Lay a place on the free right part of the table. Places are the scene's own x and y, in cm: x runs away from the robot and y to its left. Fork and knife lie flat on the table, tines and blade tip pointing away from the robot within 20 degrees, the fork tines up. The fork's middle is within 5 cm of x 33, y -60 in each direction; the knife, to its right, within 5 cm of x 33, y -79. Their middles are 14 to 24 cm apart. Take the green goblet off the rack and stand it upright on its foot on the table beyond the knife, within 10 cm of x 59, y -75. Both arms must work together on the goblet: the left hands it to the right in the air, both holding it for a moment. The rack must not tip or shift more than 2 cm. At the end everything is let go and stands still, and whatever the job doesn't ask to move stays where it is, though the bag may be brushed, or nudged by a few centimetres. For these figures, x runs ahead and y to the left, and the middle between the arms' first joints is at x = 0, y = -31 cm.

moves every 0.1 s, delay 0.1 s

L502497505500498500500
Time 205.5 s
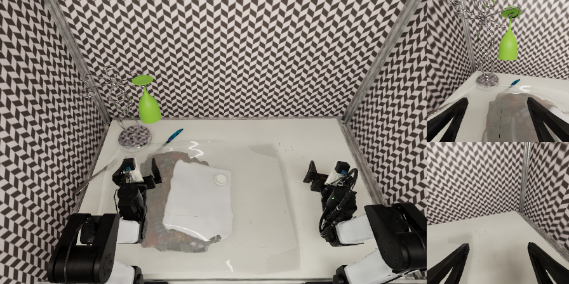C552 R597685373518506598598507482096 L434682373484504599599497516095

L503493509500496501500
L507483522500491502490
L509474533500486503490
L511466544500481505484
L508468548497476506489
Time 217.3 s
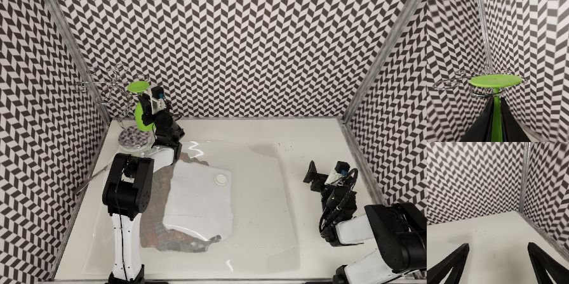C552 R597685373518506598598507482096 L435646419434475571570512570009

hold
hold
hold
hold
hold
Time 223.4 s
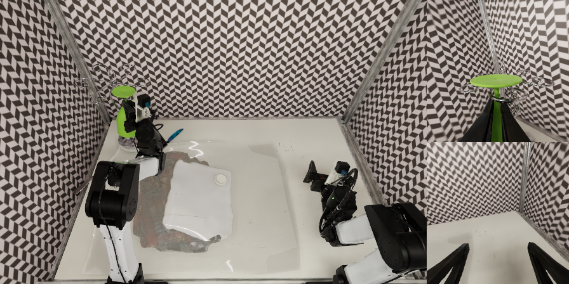C552 R597685373518506598598507482096 L424644410439468572569523568009

L498510518
L498512518497500501491
L500512518
L501511518
L503511518
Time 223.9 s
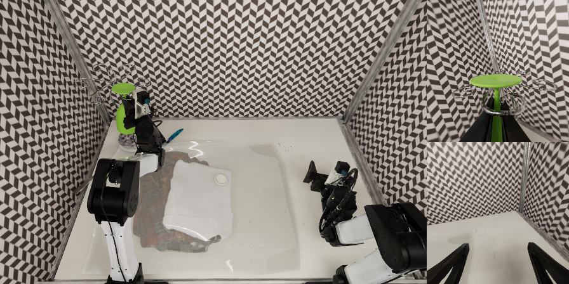C552 R597685373518506598598507482096 L423644414439468573569523568009

L505512517
L506512516
L508512516
L509511516
L509512515
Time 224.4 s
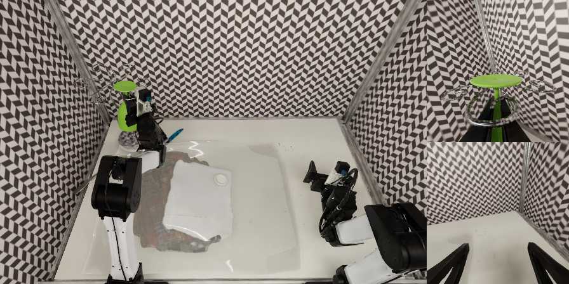C552 R597685373518506598598507482096 L423645417439467572569523568009

L511512515
L513513514
L511512512
L511512511497499501491
L510511510497498501491
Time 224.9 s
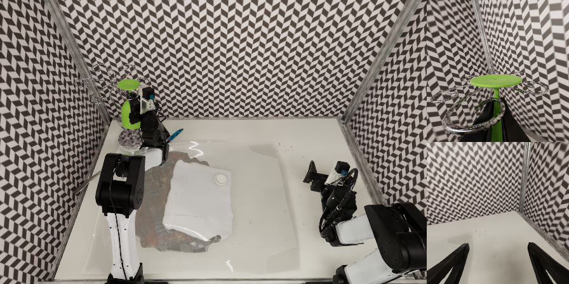C552 R597685373518506598598507482096 L426645420440467573570522568009

L511512511497498501491
L512512511
L512512510
L509511508
L507511507
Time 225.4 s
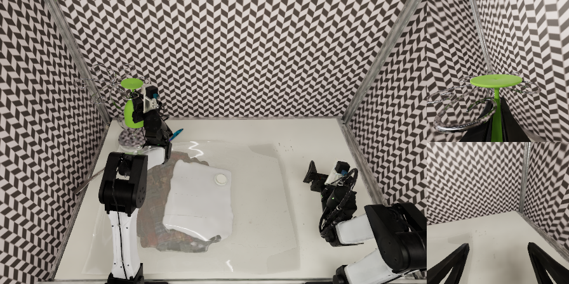C552 R597685373518506598598507482096 L428646422440467573570523568009

L506511507
L506511507
L506511507
L506511506
L505510505
L503506502
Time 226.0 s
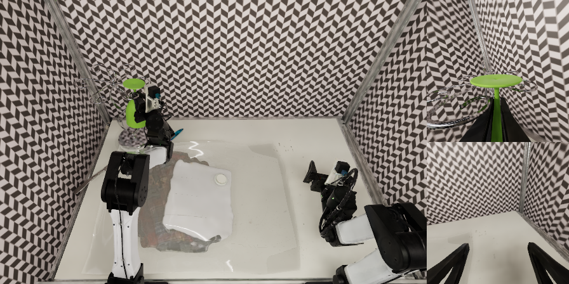C552 R597685373518506598598507482096 L429648423440468573569524568009

hold
L499498500
hold
hold
hold
